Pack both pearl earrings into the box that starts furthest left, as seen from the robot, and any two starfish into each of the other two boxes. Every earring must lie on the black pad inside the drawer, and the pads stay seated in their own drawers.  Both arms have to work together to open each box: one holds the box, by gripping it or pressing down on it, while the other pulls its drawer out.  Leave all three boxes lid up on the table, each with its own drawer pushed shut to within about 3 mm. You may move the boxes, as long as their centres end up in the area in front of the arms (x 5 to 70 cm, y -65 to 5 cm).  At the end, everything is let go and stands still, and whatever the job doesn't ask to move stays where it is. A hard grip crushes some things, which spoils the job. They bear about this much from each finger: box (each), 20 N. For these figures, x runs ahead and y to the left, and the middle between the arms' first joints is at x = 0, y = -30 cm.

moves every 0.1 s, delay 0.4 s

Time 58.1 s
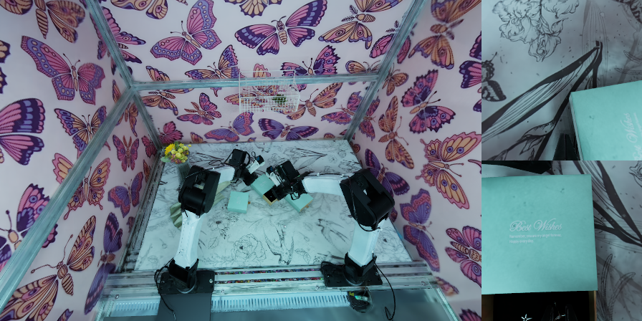C549 R535710383469587538580501561022 L517715407560573532551496414000

R502494498499500499500
R503488495498500498500
R503478494500499500500
R501466495504499503500
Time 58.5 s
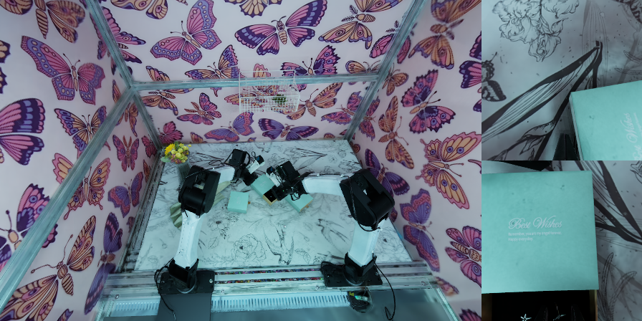C549 R535710383469587539580501561022 L517715407560573532551496414000

R500455494513498509509
R500452490520498514509
R502468484522497516505
R499480486523497517500
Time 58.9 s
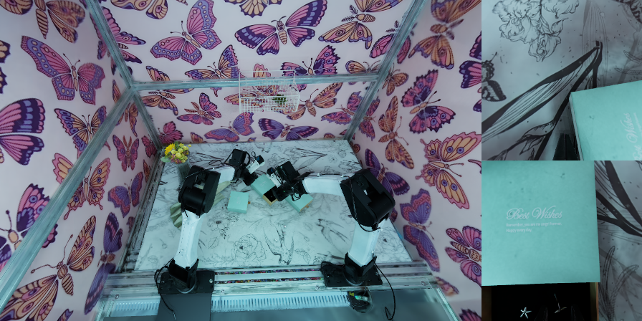C549 R536707381469587539580501561024 L517715407560573532551496414000

R494493495522497516500
R489500504522497515500
R493512502512498508500
R499527494501498501500
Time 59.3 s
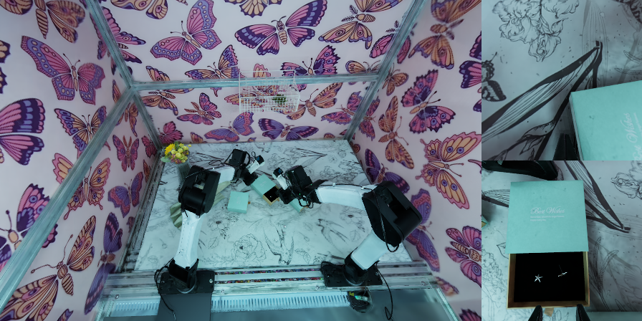C549 R540702374460577550579501561030 L517715407560573532551496414000

R499518494
R498508497
R498501499
R497498500
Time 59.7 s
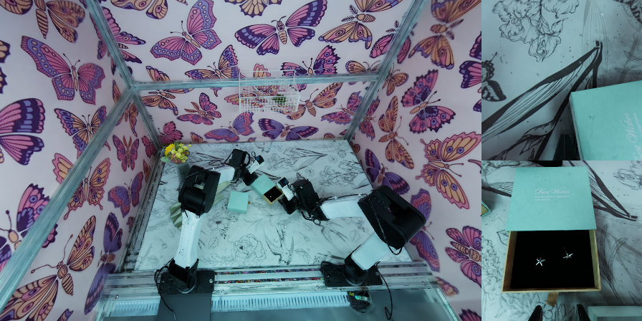C549 R542711370455570555579501562030 L517715407560573532551496414000

R497498500
R498499500
R499499501
hold
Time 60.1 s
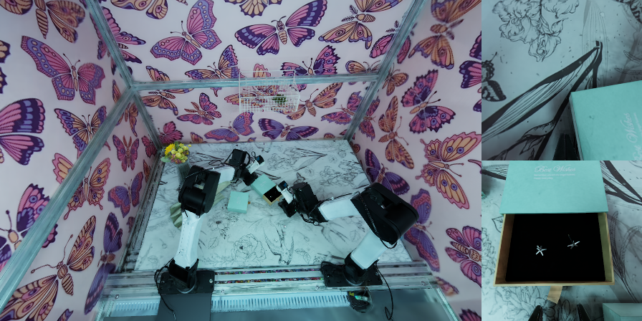C549 R542713369455571554578502563030 L517715407560573532551496414000

hold
hold
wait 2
R496500504 L502499499500500500490
R491499508 L504499497
